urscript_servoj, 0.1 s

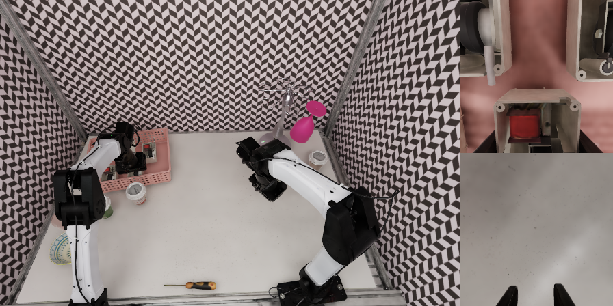R joints 26 89 76 -74 16 82, 274 -224 154, 15 -22 -96, -84 -54 -1, 33. L joints -7 134 113 -54 -3 -10, 516 255 45, 27 2 -96, 8 -100 0, 56. Camera -147 -36 874, 64 -9 -76, -14 -99 0
servoj([0.4476, 1.5585, 1.3309, -1.2886, 0.2720, 1.4364]) # right
rq_move(165) # right
servoj([-0.1190, 2.3419, 1.9778, -0.9374, -0.0514, -0.1829]) # left
rq_move(103) # left

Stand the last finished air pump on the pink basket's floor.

rq_move(166) # right
servoj([-0.1112, 2.3285, 1.9255, -0.8743, -0.0431, -0.1771]) # left
rq_move(215) # left
